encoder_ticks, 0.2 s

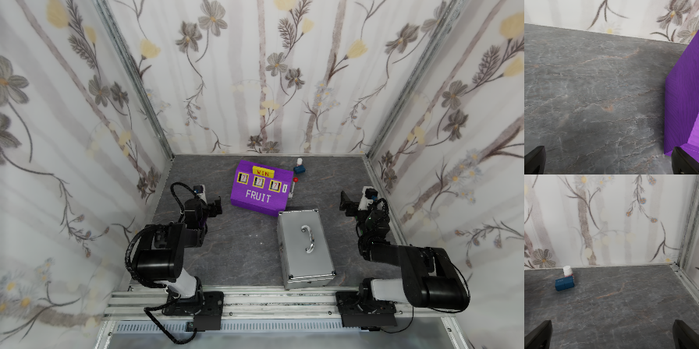R joints -4 77 13 62 -5 4, 362 -316 174, 100 1 -7, 1 -100 -7, 95. L joints 1 91 22 45 4 -7, 389 301 93, 91 -6 -41, -1 -99 11, 97. Camera -127 73 901, 63 -1 -77, -1 -100 1
2007,2924,2195,2757,1990,2091,95,2064,3086,2303,2561,2094,1973,97

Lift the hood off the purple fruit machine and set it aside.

2054,2911,2255,2677,1942,2063,92,2064,3086,2303,2561,2094,1973,97
